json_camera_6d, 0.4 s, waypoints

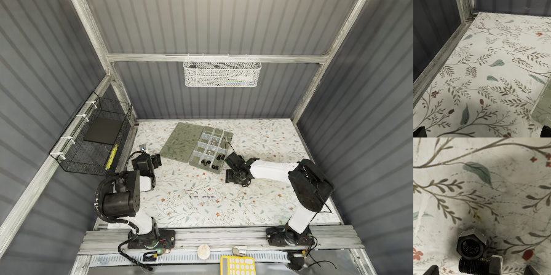R 149 231 920, -10 41 91, 99 15 4, 69. L -335 109 940, -35 -39 85, 93 -21 29, 94. Camera 877, 0 -64 -77
{"right": {"position": [0.149, 0.231, 0.920], "rotation": [0.119, -0.899, 0.421, 0.988, 0.149, 0.039], "gripper": 0.069}, "left": {"position": [-0.335, 0.109, 0.940], "rotation": [-0.064, -0.899, -0.433, 0.935, -0.206, 0.290], "gripper": 0.094}}

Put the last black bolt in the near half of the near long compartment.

{"right": {"position": [0.149, 0.231, 0.924], "rotation": [0.118, -0.907, 0.404, 0.989, 0.143, 0.032], "gripper": 0.070}, "left": {"position": [-0.335, 0.109, 0.940], "rotation": [-0.063, -0.899, -0.433, 0.935, -0.206, 0.290], "gripper": 0.094}}
